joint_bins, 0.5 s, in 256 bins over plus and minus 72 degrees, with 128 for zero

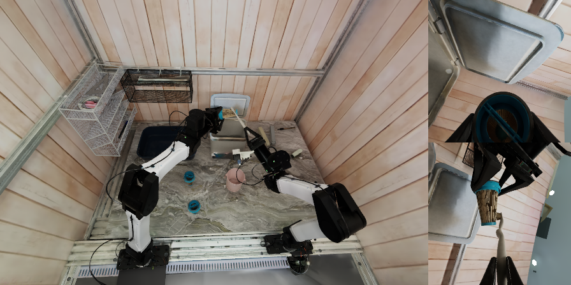R joints 18 83 34 69 -10 -116, 393 -149 315, 83 45 33, -48 29 83, 9. L joints -32 113 94 15 11 -109, 505 -49 311, 73 -68 -9, 29 18 94, 57. Camera -92 52 865, 61 -8 -79, -9 -100 3

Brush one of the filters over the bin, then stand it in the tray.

131 128 128 132 124 133 0 125 128 128 125 116 133 44
